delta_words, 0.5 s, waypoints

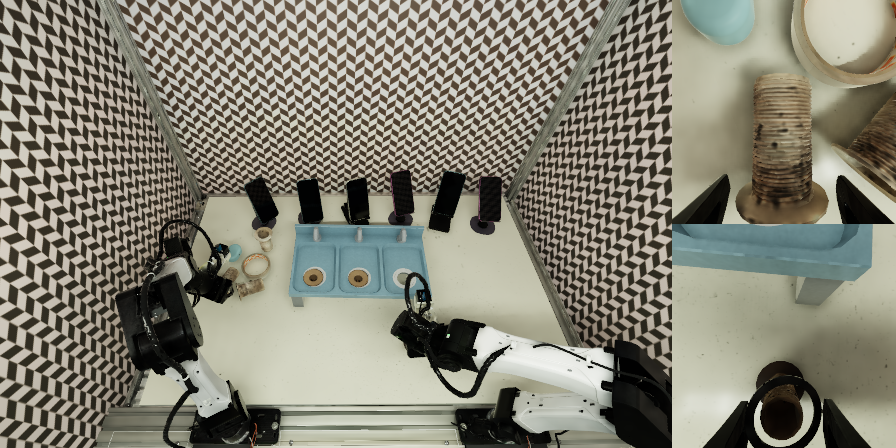R 204 815 305, 1 86 52, 100 -5 6, 47. L -347 858 458, 16 93 33, 93 -2 -37, 73. Camera 892, -1 78 63, 100 1 0

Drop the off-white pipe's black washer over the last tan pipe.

R right 1 down 9 near 3 tipnear 2 ccw 1 tipright 2 close 14 L left 3 up 48 near 5 tipaway 0 open 1
